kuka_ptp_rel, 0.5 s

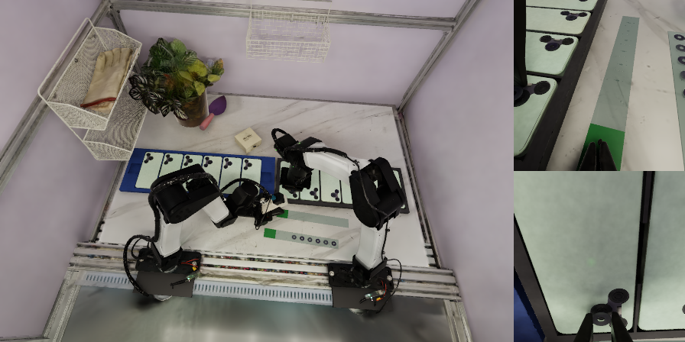R joints 37 112 78 -56 0 42, 279 -84 36, -1 1 -100, -8 -100 -1, 13. L joints -50 110 28 50 26 16, 195 -45 14, 16 -86 -48, -99 -17 -1, 2. Camera -158 34 919, 49 1 -87, 7 -100 2

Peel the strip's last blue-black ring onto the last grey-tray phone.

R: PTP_REL {A1 0.03, A2 0.15, A3 0.13, A4 0.01, A5 0.01, A6 0.03}
R: GRIP(5.8)
L: GRIP(1.8)
